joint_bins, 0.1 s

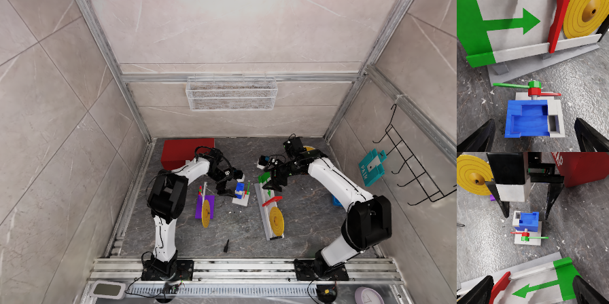R joints 18 93 79 -54 -34 -55, 322 -103 190, 11 63 -77, 98 -19 -2, 88. L joints -23 117 84 -47 49 79, 329 25 97, -19 -74 -64, -96 27 -2, 87. Camera -116 60 901, 64 0 -77, 0 -100 0

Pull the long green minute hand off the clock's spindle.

128 128 128 128 128 128 236 127 128 127 129 127 126 236
